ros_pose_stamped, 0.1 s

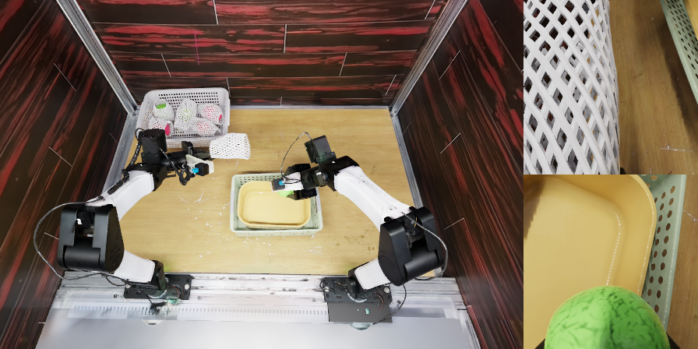R 292 -94 131, 16 58 -80, 92 21 34, 54. L 375 146 185, 43 -83 -35, -61 2 -79, 3. Camera -102 -33 916, 49 2 -87, 2 -100 -2
right_pose: {position: {x: 0.2922, y: -0.0940, z: 0.1312}, orientation: {x: -0.555, y: -0.769, z: -0.299, w: 0.109}}
right_gripper: {position: 0.0541}
left_pose: {position: {x: 0.3747, y: 0.1455, z: 0.1852}, orientation: {x: 0.409, y: -0.713, z: 0.569, w: 0.023}}
left_gripper: {position: 0.0028}

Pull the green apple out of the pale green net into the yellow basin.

right_pose: {position: {x: 0.2762, y: -0.1082, z: 0.1290}, orientation: {x: -0.612, y: -0.754, z: -0.221, w: 0.097}}
right_gripper: {position: 0.0510}
left_pose: {position: {x: 0.3841, y: 0.1147, z: 0.1743}, orientation: {x: 0.345, y: -0.742, z: 0.574, w: -0.014}}
left_gripper: {position: 0.0000}
